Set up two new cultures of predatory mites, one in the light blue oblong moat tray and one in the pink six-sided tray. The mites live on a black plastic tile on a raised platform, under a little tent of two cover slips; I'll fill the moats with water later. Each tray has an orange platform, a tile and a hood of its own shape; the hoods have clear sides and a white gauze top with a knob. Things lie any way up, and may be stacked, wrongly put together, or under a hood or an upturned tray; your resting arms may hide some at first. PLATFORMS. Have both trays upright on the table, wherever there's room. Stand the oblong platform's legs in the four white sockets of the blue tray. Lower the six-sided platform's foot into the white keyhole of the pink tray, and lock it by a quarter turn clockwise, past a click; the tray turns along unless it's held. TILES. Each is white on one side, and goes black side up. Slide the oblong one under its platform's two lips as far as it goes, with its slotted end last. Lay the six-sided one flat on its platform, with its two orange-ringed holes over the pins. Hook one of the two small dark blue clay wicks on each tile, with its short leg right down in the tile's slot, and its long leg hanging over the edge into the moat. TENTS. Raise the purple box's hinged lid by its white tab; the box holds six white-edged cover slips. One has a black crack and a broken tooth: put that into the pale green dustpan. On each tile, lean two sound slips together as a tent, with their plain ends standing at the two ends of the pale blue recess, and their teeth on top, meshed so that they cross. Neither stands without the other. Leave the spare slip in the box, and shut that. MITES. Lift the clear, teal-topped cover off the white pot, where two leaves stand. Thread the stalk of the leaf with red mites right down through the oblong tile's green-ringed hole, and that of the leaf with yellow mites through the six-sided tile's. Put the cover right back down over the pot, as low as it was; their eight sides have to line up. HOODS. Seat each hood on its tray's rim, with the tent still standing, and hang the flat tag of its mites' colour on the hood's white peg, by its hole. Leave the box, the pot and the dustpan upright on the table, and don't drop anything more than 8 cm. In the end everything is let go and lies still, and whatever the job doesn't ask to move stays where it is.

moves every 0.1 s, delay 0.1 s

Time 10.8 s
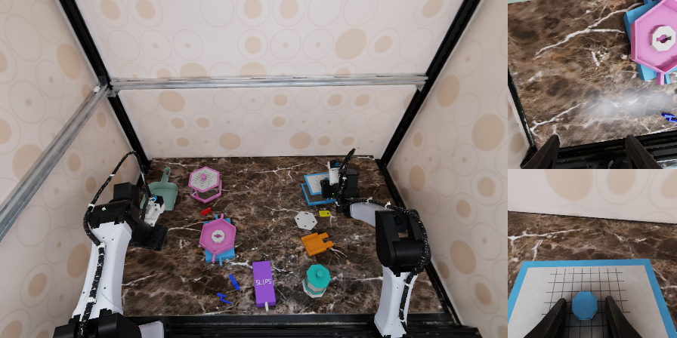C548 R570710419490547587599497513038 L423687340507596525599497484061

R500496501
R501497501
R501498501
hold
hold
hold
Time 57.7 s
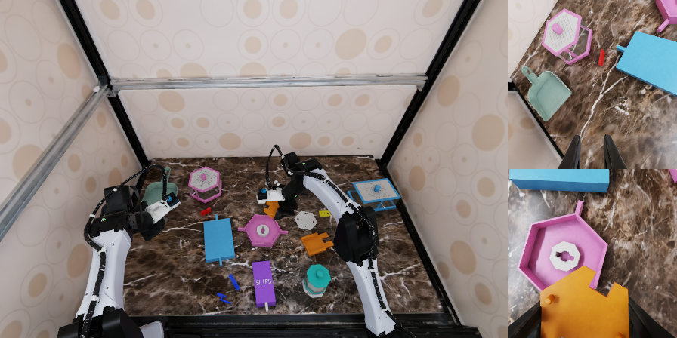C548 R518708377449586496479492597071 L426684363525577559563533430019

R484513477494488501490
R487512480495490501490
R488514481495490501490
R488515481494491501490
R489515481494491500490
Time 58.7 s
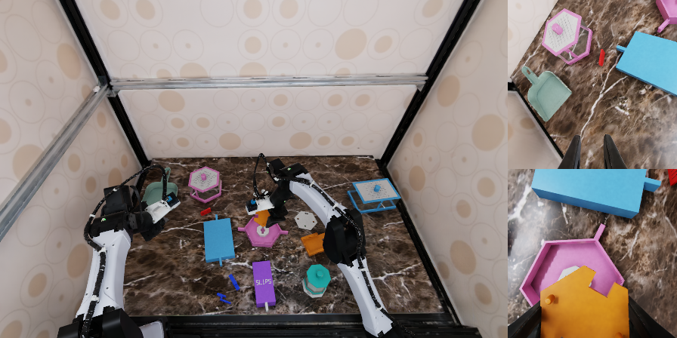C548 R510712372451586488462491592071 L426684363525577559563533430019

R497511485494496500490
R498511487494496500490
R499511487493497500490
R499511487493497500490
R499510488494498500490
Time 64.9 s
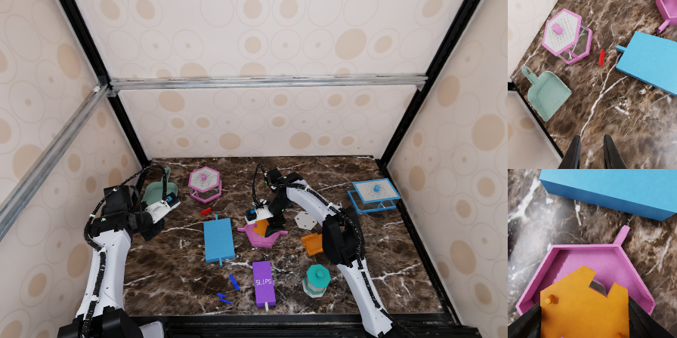C548 R509721367450585480458496591071 L426684363525577559563533430019

R499511499
R499511498
R500511498
R500511498
R500510498
R500509499
R501507499
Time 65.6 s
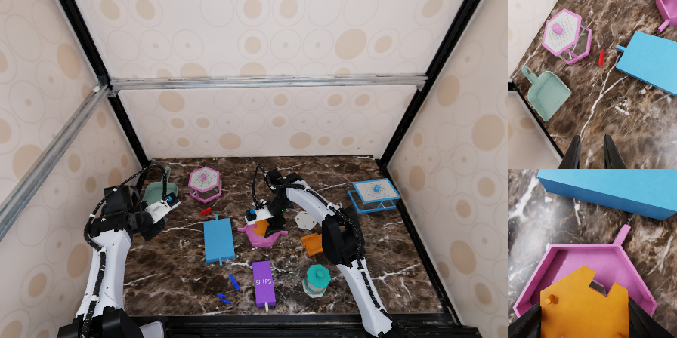C548 R509723367451585480458497591071 L426684363525577559563533430019

R501504500
hold
hold
L510506503495498498481
L519513507490496496481
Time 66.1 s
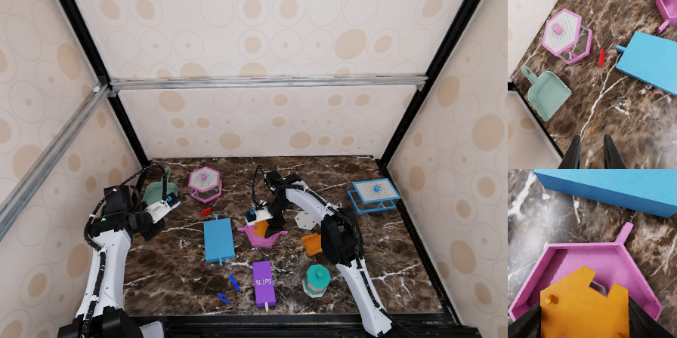C548 R509723367451585479458497591071 L426684363525577559563533430013

L528519511484493493495
L531521513481490492500
L530520513479487491500
L530520511478486491500
L530521510478485491500
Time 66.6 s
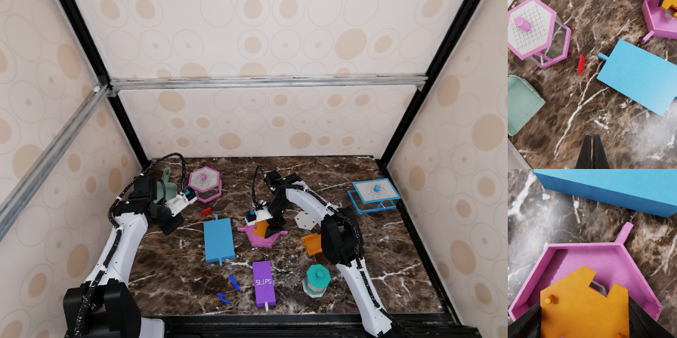C548 R509723367451585479458498591071 L438693367529586542567513427000

L531521509477486491500
L532522508477486491500
L532522508476486491500
L533522507476487491500
L534521506476487490500
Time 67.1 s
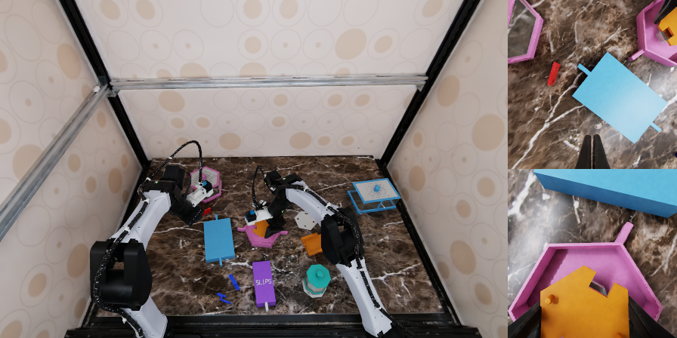C548 R509723367451585479458498591071 L451703372533592522577488437000

L537520505475488489500
L538520503474488489500
L539520503474488488500
L539520500474488489500
L528513495479491491500
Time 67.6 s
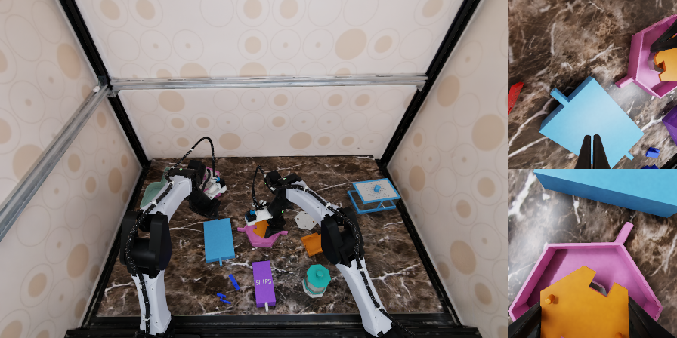C548 R509723367451585479458498591071 L465713378540592502581465454000

L526510494480492492500
L524507494481493492500
L524508496482493492500
L520508492484495494500
L517507489485496495500
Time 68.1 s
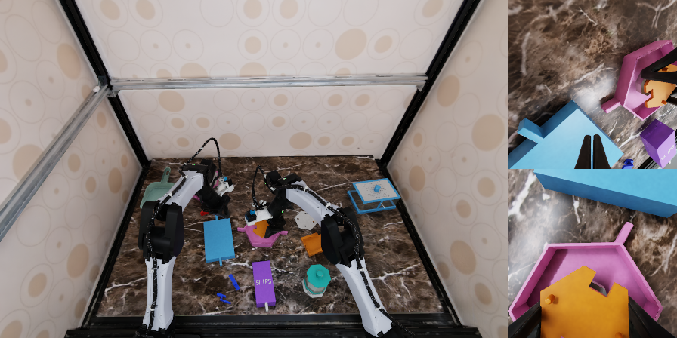C548 R509723367451585479458498591071 L475720381548587489582451469000

L515504491486496495500
L515503493488496495500
L514504492488497496500
L513504490488497496500
L513503491488498496500
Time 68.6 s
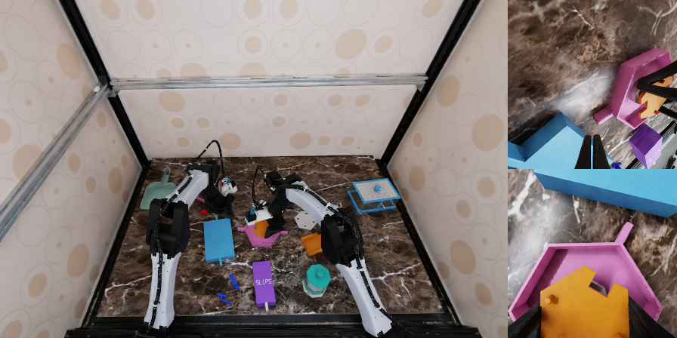C548 R509723367451585479458498591071 L478721381551585485581447476000

L512503491488498496500
L510503490489498497500
L508502488490498497500
L506500487492499498500
L505499488493499498500
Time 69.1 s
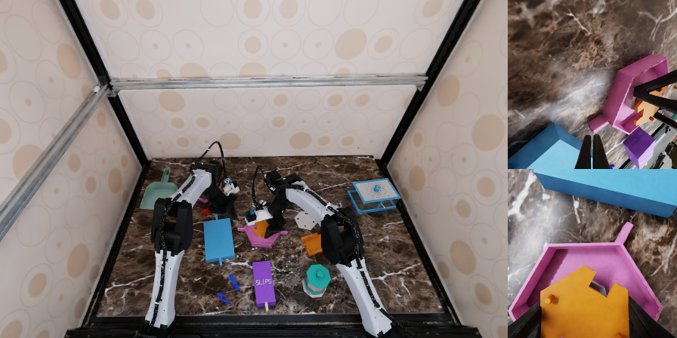C548 R509723367451585479458498591071 L481723382553583482581444480000

L505499489493500498500
L505500489493500498500
L504500490494500499500
L503501493496500499500
L501500496
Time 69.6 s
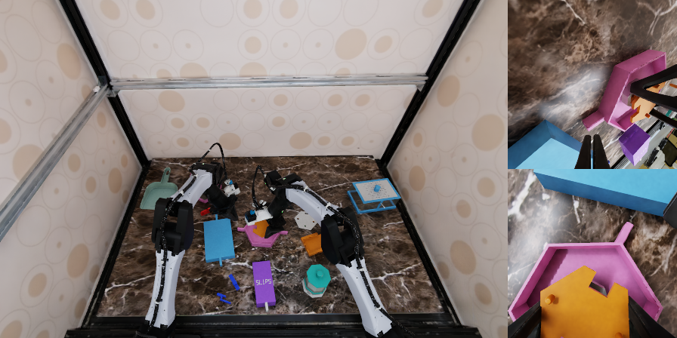C548 R509723367451585480458497591071 L482722380554581478580442483000

hold
hold
hold
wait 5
L502508499
L504513498
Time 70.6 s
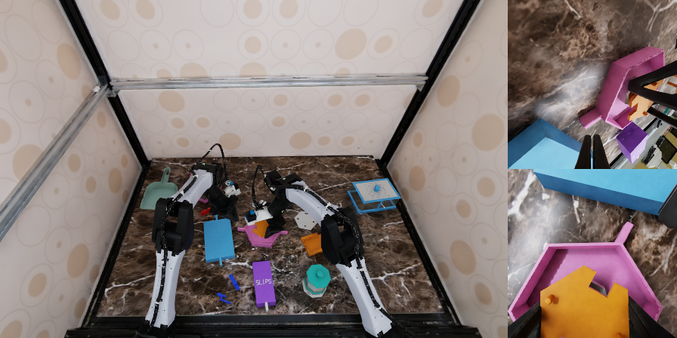C548 R509723368451585480458497591071 L482722379554581477580442484000

L505516498
L505511501
L506509502
L506509502
L506510500
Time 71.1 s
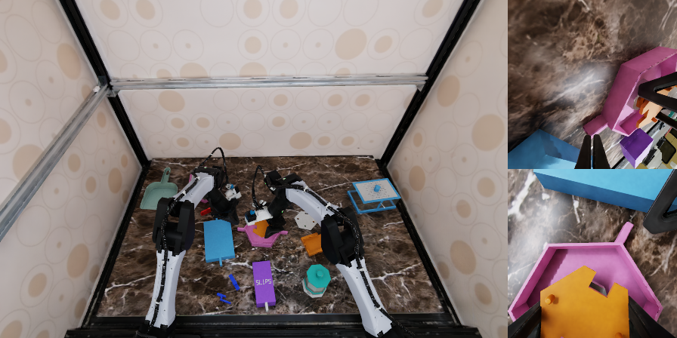C548 R509723368451585480458497591071 L483726378554581476580442485000

L507510500
L507510501
L506510501
L505507501
L503505501
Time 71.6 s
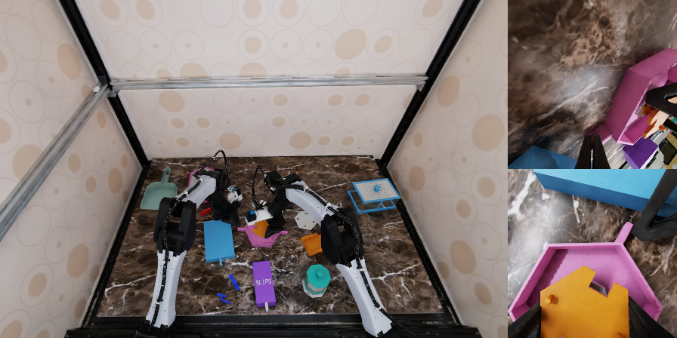C548 R509723368451585480458497591071 L484730377554581477580442484000

L503503501
L503502501
L503502500
L503502500
L502502500
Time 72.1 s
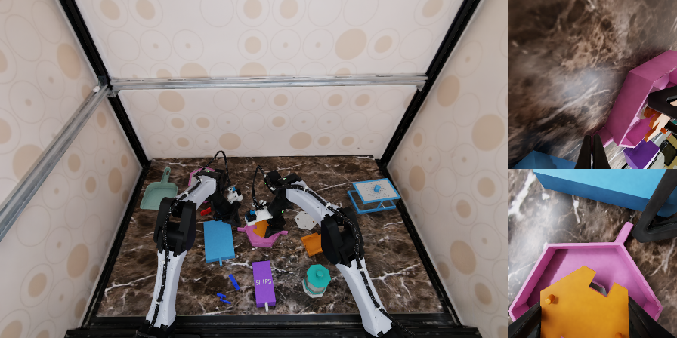C548 R509723368451585480458497591071 L484730377554581477580442484000

L502501500
hold
hold
hold
hold
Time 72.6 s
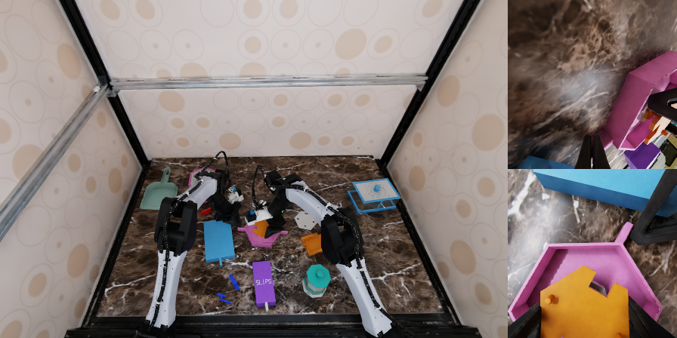C548 R509723368451585480458497591071 L485731377554581477580442484000

R499500500501507500490
R498500500501513500490
R499500500500520500490
R499500502500524500490
R499500502500527499490
R499500502500528499490
